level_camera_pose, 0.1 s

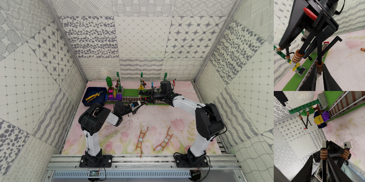R 41 669 511, -93 32 19, 22 89 -41, 37. L 35 731 488, 88 5 47, 42 39 -82, 15. Camera 878, 0 76 64, 100 0 0
R510667378407532519522589459037 L509683372588505547542539418015

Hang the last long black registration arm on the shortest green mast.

R509670378407533519523587457036 L509683372588505547542539418000
